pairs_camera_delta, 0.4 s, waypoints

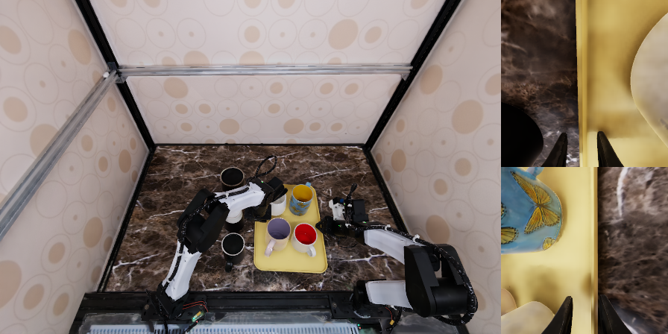R 282 237 914, -41 18 89, 88 33 34, 27. L 21 213 942, -8 54 84, 100 9 4, 27. Camera 880, 1 -64 -77

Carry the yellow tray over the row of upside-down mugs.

R: position x=+3 y=+9 z=+4 rotation rx=-0.7 ry=+0.8 rz=-0.2 grip=-1 | L: position x=-2 y=+3 z=+1 rotation rx=-0.2 ry=-0.2 rz=+0.0 grip=-1
